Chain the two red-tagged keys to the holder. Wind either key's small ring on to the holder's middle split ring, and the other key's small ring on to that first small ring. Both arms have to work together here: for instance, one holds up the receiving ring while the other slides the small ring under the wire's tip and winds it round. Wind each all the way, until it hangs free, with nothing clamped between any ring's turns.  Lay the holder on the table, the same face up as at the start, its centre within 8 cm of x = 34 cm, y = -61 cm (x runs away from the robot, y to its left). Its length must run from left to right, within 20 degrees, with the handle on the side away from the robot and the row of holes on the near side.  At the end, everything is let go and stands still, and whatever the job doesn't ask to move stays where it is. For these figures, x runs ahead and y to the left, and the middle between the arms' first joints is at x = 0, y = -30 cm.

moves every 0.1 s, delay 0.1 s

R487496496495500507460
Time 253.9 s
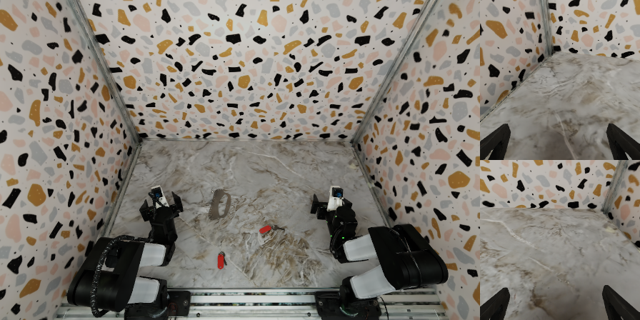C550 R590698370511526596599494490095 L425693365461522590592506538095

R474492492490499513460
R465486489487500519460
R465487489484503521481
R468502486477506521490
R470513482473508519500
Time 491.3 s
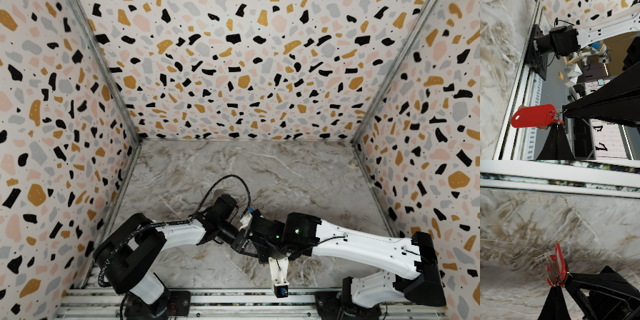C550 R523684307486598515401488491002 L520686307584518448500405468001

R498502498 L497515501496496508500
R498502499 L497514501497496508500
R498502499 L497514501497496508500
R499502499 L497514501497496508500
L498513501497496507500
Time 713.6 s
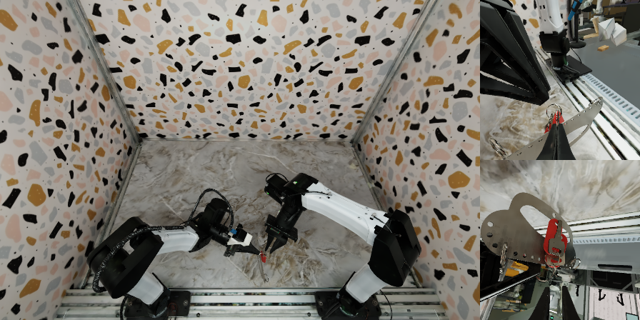C550 R524684311461579453589518457013 L517689310590520460458507409001

R502498505518500493500 L501498505488494500500
R503499508519501492500 L502496506488494500500
R503501510519501491500 L502494507488493499500
R502501511520501492500 L502493509489492499500
R502500511521501492500 L502493510489491499500
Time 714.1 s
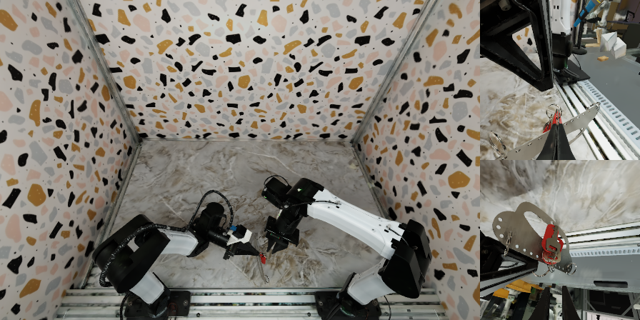C550 R526683310471590469591517463013 L517690310592515463464491407001

R501499513523502493500 L503493512489490500500
R500499514524502493500 L504493515489489501500
R499500515525502493500 L504494516489488502500
R499501516525502492500 L504495516488488503500
R499501517525503492500 L503496516488487503500
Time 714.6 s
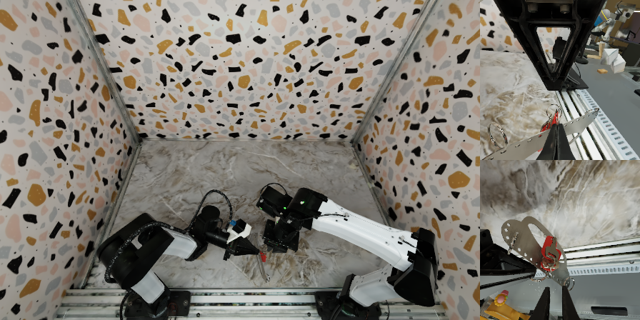C550 R526682311478597490593518469013 L517688311594511467470477408001

R500501518526503493500 L503496517488487503500
R500501518526503493500 L504495517488487503500
R501500518527503494500 L504494517488487503500
R499498519528504495500 L504494517488487502500
R498498519528504495500 L504493516489486501500
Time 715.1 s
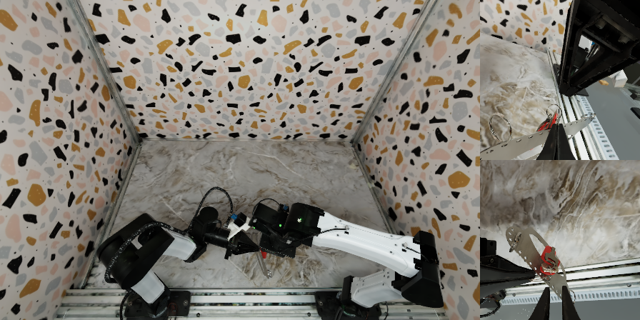C550 R526683313488598516596515475013 L518689314596511474481458411001

R497496520528504496500 L504491516489486500500
R497496521529503497500 L504490517490485499500
R498497521529503497500 L504489517490485498500
R498496520529503497500 L505488517490485498500
R496494520530503498500 L505488517490485498500
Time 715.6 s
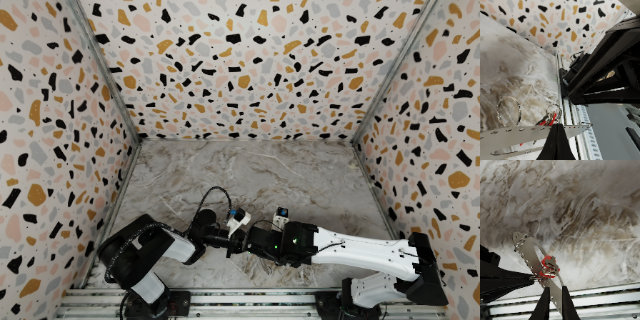C550 R526684315495590543597514480013 L518689317598511484494442419001

R496493520530503498500 L505487518490485498500
R497495518524503499500 L503487516495488497500
R497495516517504499500 L502487514499490497500
R497496513511503500500 L501487511503493496500
R497498510508503500500 L501487510504494496500
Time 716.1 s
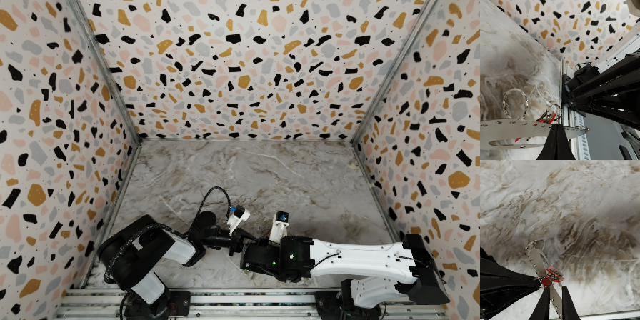C550 R525683318497579562597516483013 L519689319599512492502431427001

R497498508507502500500 L501487509505495496500
R497498508507502500500 L502488509505495497500
R498499506505501499500 L501489507505496497500
R498499504504500499500 L501491505504497498500
L501495503503499498500
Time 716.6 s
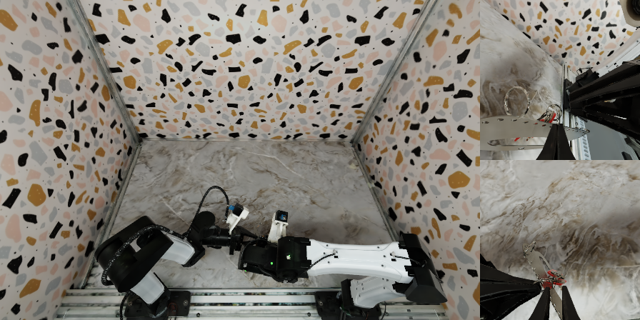C550 R525682320499575566597517482013 L519687321599510496504433426001

L501498501
hold
hold
L501502500
L501502500
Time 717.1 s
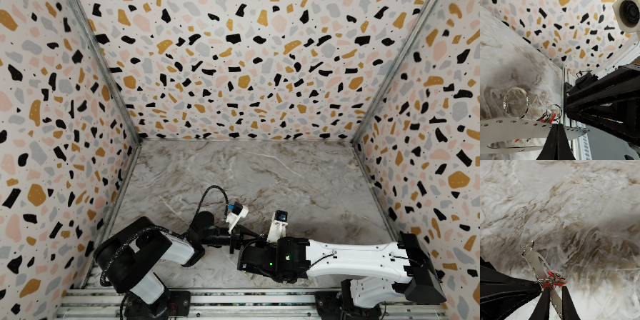C550 R524682321499574567597518483013 L519685321600508497503434425001

L501502500
L501502500
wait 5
R499503500
R497505501
R497506502
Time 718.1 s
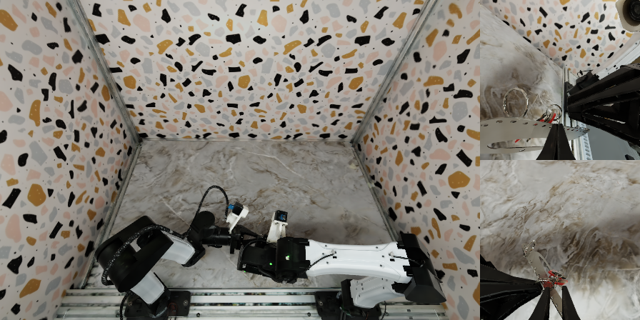C550 R524682321499574567597517483013 L519686321600508497504434425001

R497506503
R498504504
R498503504
R498502503
R499501503
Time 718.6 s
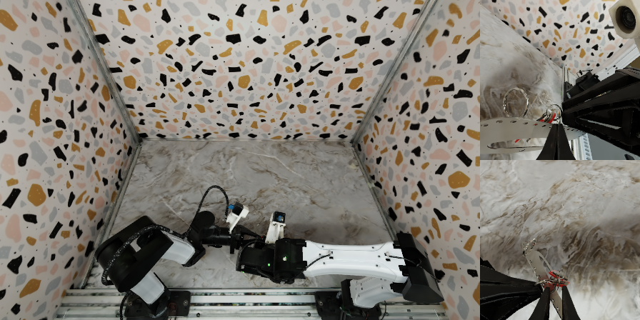C550 R524684321498574567597517484013 L519686321600508497503434425001

R500501503
R500501503
R501501502
hold
hold
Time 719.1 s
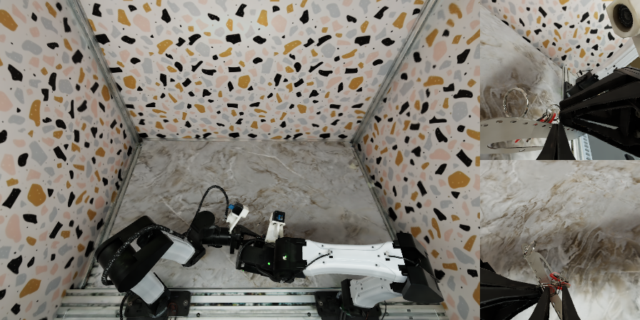C550 R523684322498574568597517484013 L519686321600508497503434425001

hold
R501499501
R502498502
R502498502
R502498502
R502498502
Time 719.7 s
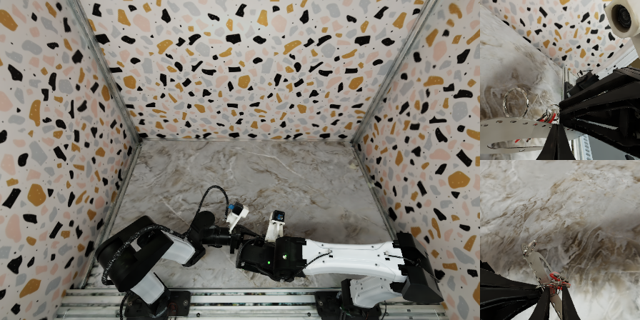C550 R523685322498574567597517484013 L519686321600508497504434425001

R501497501
R502497501
R502497501
R502497501
R502497501
R501497501
R501498501
R501498501
R501498501
R501498501
hold
hold
hold
hold
R501498499
R500497498
R500497499
R500497499
R499498500
R499499500
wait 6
R499498499
R499496497
R499496497
R499496497
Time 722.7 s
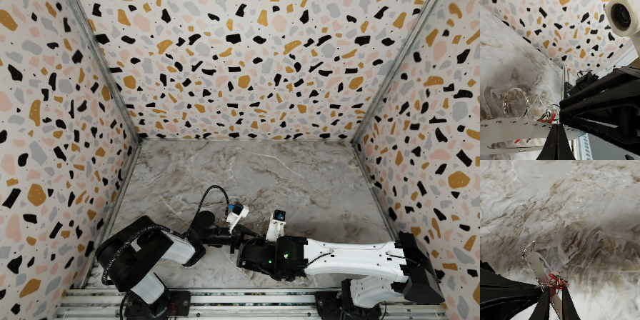C550 R524684322498575567597517484013 L519686321600508497503434425001

R499497499
R499497499
R499497499
R498497499
R499497499
R499498500
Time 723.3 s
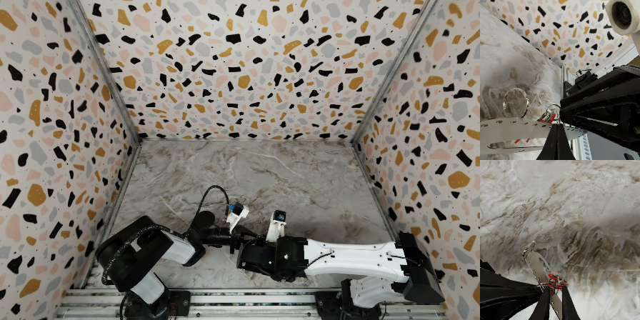C550 R524683321499574567597516483013 L519686321600508496502434425001

R498499499 L500500504
R497500499 L500499504
R497500499 L500499504
R497501499 L500499504
R498501499 L500499504
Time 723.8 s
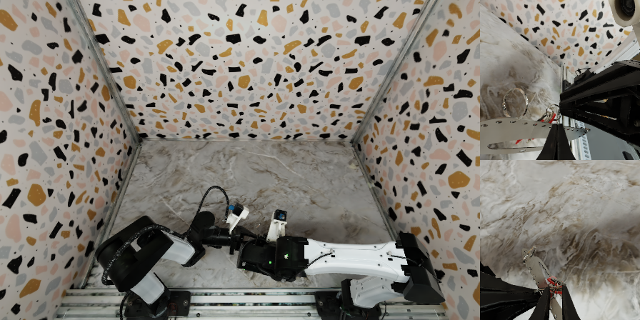C550 R525683322499574568597516483013 L519686320600508495502434425001

R498501499 L501499504
R498501499 L501499503
R498501499 L501499502
R498501499
R498501499
R499501499
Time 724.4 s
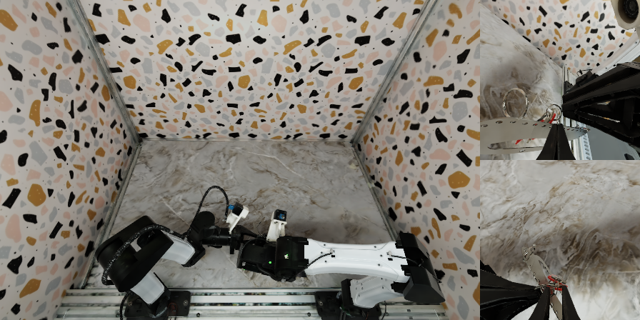C550 R524683322499574568597517483013 L519686321600509497503434425001

R499502499
R500502499
R500502499
R500502499
hold
R500503500
R500505501
R500505502
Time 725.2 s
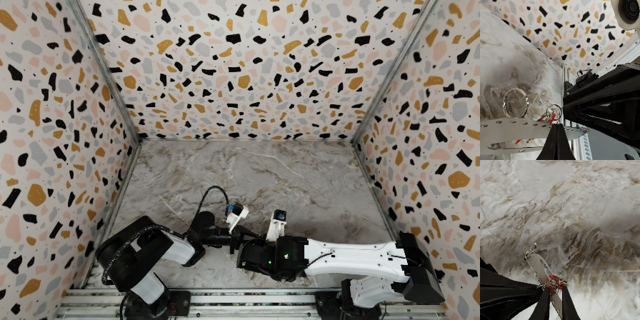C550 R524683322498574567597518483013 L519686321600509497503434425001

R501505501
R502505500
R503505500
R503505500
R503505500
R503505500
R503505500
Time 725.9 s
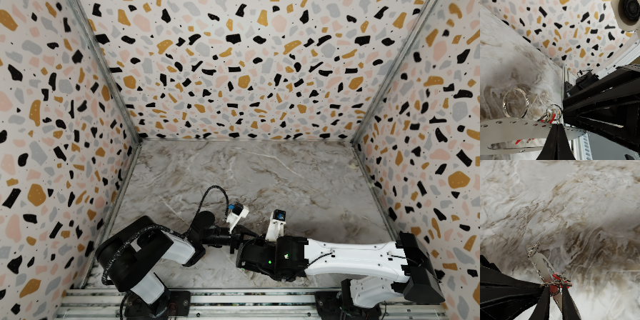C550 R523683322497574567597519483013 L519686321600508497503434425001

R502504500
R501502500
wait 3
R501501501
R501500502
hold
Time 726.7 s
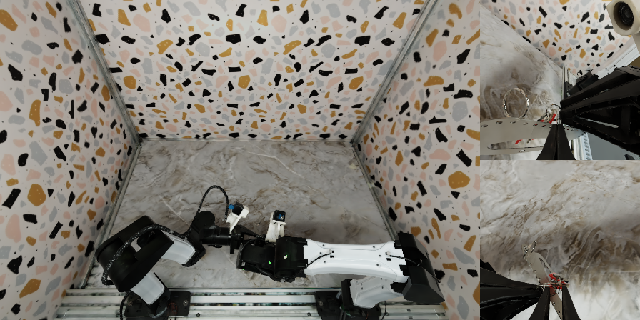C550 R524684322498574567597517484013 L519686321600508497503434425001

hold
hold
hold
R500499502500501501488
R501499501500501501488
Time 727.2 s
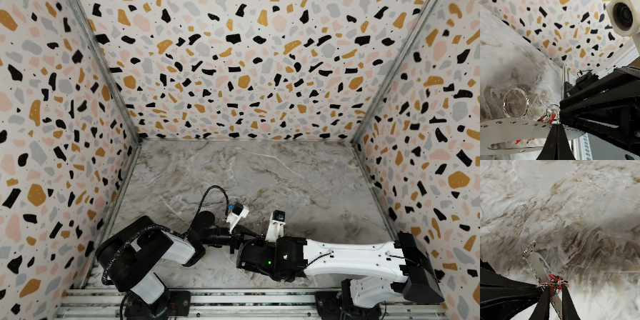C550 R524684322498574567597517484009 L519686321600509497504434425001

hold
hold
hold
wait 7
R500499499495500501499 L499502499503503500500
R500500498489500502499 L499504498506505501500
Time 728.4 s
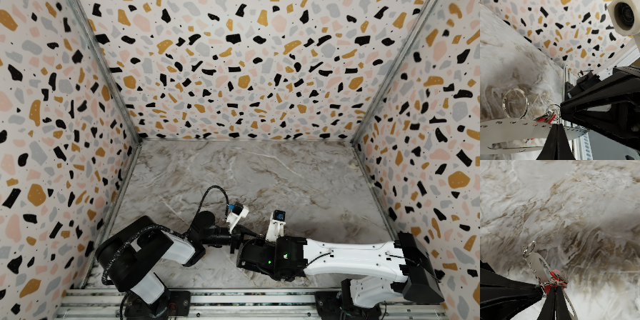C550 R524684322498575567597517484003 L519686322600509498504434425001

R499500496485500503499 L499506498510507501500
R499499494482499502499 L499506496512509500500
R498499491480497502499 L499506493513511500500
R498498490478497503499 L498506492514511500500
R498498489477496504499 L498506492515510499500
